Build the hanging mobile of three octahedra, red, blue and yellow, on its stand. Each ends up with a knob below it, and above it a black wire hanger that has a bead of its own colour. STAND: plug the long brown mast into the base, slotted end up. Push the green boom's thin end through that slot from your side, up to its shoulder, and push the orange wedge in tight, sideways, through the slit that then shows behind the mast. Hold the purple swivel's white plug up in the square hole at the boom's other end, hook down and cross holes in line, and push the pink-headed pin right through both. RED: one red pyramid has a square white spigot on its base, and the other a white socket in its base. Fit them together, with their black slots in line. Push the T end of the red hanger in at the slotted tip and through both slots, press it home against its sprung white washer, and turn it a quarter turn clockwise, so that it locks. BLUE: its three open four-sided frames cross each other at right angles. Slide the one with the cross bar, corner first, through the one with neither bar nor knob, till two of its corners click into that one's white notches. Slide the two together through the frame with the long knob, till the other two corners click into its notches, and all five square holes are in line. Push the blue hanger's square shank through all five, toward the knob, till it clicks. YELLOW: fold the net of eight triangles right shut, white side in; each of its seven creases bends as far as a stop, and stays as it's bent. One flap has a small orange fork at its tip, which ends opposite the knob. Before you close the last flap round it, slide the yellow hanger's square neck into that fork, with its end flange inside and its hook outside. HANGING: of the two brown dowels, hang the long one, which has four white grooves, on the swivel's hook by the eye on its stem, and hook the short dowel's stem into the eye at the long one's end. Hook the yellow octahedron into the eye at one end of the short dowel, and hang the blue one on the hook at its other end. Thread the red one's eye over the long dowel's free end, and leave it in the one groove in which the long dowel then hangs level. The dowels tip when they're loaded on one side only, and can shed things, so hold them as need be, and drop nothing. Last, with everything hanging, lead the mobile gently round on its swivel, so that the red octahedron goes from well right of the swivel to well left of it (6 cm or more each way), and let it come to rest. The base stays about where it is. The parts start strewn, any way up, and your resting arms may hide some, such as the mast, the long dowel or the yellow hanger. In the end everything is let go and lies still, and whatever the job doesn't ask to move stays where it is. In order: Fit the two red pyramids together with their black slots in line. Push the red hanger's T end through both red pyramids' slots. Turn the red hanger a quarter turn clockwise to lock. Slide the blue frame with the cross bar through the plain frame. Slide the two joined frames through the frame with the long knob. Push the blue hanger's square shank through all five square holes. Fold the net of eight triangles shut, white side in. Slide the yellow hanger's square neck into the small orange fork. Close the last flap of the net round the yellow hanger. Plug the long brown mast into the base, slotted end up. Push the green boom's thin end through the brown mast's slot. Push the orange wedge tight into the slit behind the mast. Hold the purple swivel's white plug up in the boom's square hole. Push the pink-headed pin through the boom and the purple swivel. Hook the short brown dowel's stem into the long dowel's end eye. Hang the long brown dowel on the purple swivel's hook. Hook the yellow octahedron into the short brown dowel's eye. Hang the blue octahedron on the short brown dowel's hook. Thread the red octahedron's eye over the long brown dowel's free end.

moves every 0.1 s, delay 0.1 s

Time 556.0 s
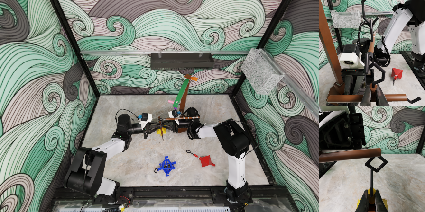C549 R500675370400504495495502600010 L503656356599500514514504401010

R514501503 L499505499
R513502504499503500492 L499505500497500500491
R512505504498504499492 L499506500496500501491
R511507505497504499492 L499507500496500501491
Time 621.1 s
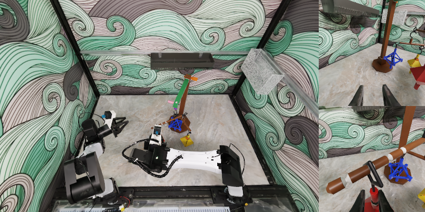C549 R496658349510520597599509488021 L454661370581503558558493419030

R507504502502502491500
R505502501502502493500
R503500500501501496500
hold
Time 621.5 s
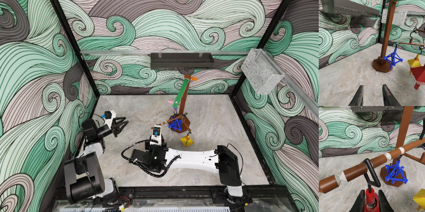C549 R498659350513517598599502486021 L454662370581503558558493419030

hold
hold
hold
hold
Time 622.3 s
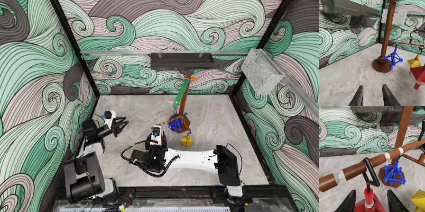C549 R498659350514517598599500486048 L454662370581503558558493419030

R497498488
R497497487500497500500
R496498484500496499500
R497499484500496499500
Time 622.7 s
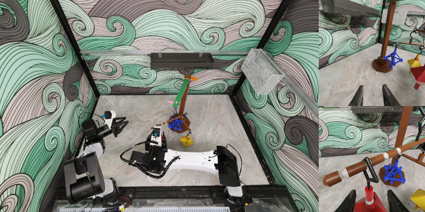C549 R498658348513517598599501487048 L454662370581503558558493419030

R500499484499496499500
R501498483499496499500
R504499482498494499500
R506500481496492499500
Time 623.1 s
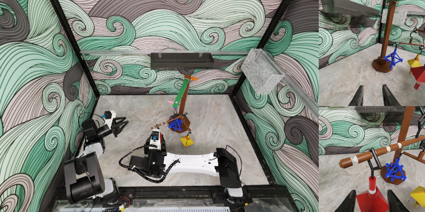C549 R496659344510517598600500490048 L454662370581503558558493419030

R509499481495488500500
R507497481494486502500
R505497480493483503500
R501497480494480504500
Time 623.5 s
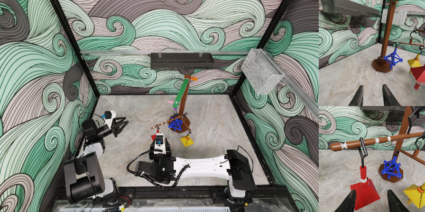C549 R501660339502519598600496498048 L454662370581503558558493419030

R500499480495479503500
R498497481497479503500
R493494485498482504500
R493494486499484504500
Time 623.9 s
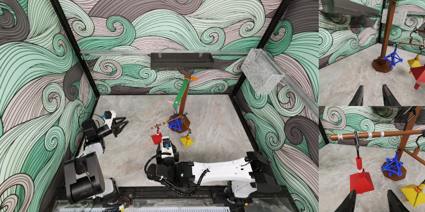C549 R505660334488522597599496514048 L454662370581503558558493419030

R493495487500485504500
R495495487500485504500
R495494489500487504500
R495492489500488505500
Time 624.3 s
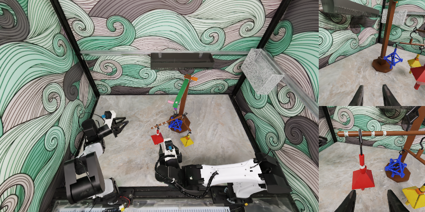C549 R506660332478521595597495523048 L454662370581503558558493419030

R496493488500487505500
R496495488500488504500
R495495490500490504500
R492495492499492504500
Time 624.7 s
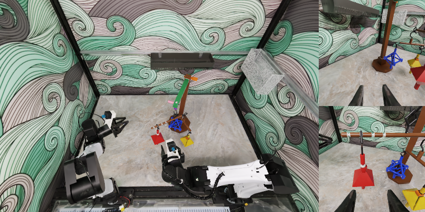C549 R508659331473520594596495529048 L454662370581503558558493419030

R492497493499493504500
R493498493499493504500
R494498493499494504500
R495498494499495503500
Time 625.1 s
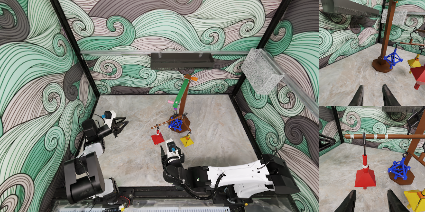C549 R507659330470519593595496531048 L454662370581503558558493419030

R496497496499497503500
R498498498
hold
hold
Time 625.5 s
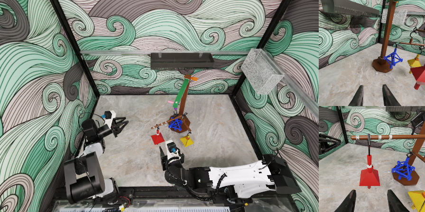C549 R506658329466519592594499535048 L454662370581503558558493419030

hold
hold
hold
hold
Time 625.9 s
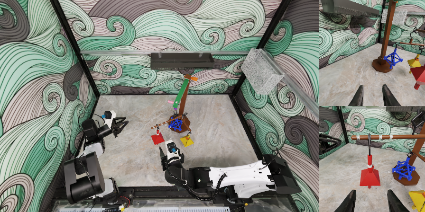C549 R505658329466519592594499535048 L454662370581503558558493419030

hold
hold
hold
hold
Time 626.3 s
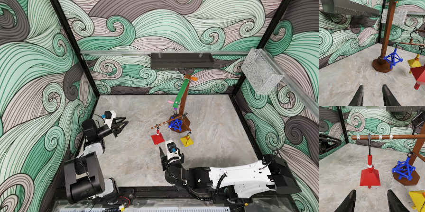C549 R505658329466519592594499535048 L454662370581503558558493419030

hold
hold
hold
hold
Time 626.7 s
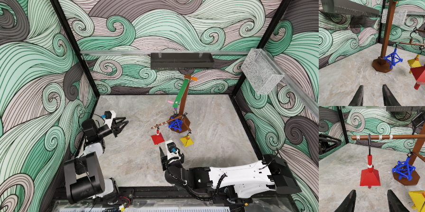C549 R505658329466519592594499535048 L454662370581503558558493419030

done
